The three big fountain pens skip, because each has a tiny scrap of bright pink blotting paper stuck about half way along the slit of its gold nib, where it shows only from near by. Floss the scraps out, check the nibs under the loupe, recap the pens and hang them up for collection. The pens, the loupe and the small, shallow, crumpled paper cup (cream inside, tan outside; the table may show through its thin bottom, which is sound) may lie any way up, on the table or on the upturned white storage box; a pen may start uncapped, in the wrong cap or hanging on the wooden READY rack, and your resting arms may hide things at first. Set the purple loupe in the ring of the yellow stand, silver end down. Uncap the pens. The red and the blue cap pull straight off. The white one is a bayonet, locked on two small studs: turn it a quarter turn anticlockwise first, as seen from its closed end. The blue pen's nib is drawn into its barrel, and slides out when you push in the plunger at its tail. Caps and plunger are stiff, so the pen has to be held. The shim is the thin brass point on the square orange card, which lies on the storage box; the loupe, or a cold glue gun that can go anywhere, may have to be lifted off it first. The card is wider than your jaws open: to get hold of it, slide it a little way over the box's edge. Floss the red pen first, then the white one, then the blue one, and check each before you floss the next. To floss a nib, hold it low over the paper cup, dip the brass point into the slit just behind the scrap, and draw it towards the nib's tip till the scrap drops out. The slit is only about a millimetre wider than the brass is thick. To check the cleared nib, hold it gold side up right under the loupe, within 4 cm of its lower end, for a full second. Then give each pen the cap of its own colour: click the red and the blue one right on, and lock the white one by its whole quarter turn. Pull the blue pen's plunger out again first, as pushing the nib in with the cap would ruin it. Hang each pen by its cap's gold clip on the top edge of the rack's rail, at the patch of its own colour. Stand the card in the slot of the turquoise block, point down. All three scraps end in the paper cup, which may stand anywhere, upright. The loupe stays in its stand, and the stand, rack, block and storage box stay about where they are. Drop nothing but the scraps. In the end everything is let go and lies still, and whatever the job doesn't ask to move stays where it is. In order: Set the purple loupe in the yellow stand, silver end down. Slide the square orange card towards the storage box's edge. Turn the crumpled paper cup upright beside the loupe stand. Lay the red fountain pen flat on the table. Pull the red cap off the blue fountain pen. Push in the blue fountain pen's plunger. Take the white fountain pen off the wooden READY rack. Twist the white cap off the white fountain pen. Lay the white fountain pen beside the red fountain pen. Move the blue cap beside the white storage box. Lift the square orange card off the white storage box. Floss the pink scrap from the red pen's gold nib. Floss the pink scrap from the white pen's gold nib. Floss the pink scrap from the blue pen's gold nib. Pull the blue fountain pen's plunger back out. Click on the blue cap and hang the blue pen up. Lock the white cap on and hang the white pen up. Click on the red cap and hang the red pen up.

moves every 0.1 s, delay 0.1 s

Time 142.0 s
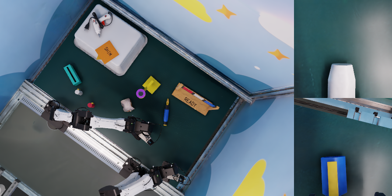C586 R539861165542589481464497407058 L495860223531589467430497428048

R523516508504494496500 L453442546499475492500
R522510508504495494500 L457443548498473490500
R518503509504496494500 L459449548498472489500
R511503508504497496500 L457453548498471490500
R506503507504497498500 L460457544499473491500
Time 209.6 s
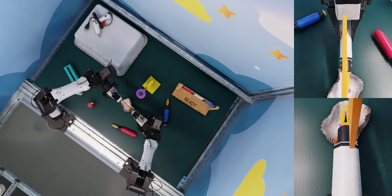C586 R489853249452576543569503572026 L465832273561556444433501426004

L498504499
L498504499
L498504500
L498504500
L499503500
R501499501 L499503500
R501498502 L499502501
R501498502 L499502501
R500498502 L499502501
R500498502 L499502500
R501498502 L499502500
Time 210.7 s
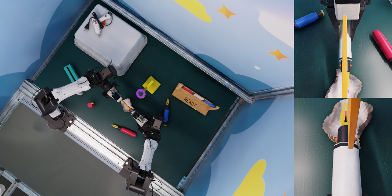C586 R489853248451576542569504572026 L465832272561556443432499426004

R501498502
R501498502 L499502501
R500498502
R501498502 L499501501
R501498502 L498501500
R501499502 L497502500
R500499502 L496502500
R500498502 L497502500
R500498502 L497501500
L499498499
L499498499
L499498499
L499498499
L499498499
L499498499
L499498499
L499498499
L499497500
L499497500
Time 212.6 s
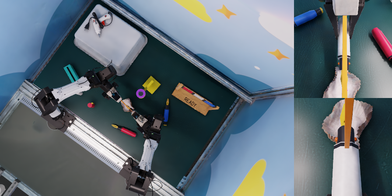C586 R489853248451576543569503573026 L464834272560556444432499426004

L499497500
L499499500
L499500501
L498501502
L498502503
L496503504
L495503505
L494504506
L493504507
